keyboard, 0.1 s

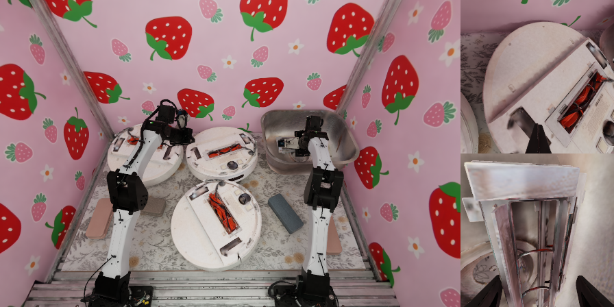R 344 838 767, 0 80 60, -2 -60 80, 76. L -162 757 718, 51 73 45, 86 -42 -30, 0. Camera 908, 1 76 65, 100 -1 0

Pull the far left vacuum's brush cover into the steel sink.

R> w1
